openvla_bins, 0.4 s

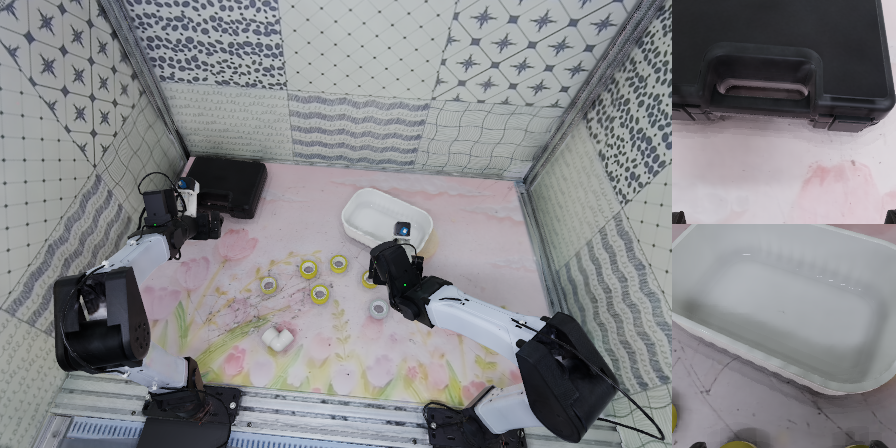R 139 83 879, 4 -29 96, 100 9 -2, 67. L -350 -14 942, 6 -22 97, 100 5 -5, 93. Camera 886, 1 -57 -82

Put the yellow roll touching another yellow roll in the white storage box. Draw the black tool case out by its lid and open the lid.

83 134 123 114 129 131 184 104 113 126 115 127 130 255
